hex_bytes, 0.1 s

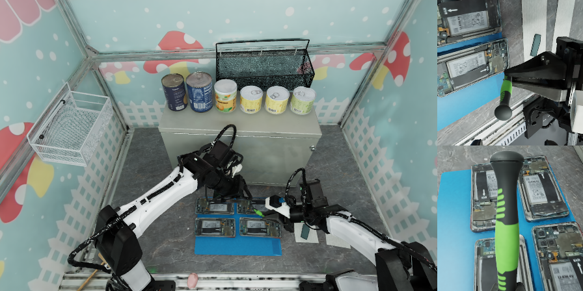R 150 805 316, -84 52 13, 17 2 99, 10. L 63 701 337, 64 77 -8, 75 -64 -14, 39. Camera 908, -2 78 62, 100 3 0

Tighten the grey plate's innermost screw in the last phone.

8067FA7FD7F97FD7FBFFF7FC8048017F4800800929
